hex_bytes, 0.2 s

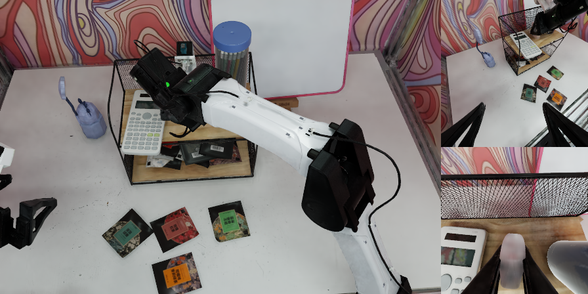R -69 603 539, -1 71 71, 100 -1 2, 26. L -316 538 285, 36 58 73, 89 1 -45, 89. Camera 790, 0 82 57, 100 1 0

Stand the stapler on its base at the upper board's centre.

7FA7FB806800800800FFF800800800800800800111
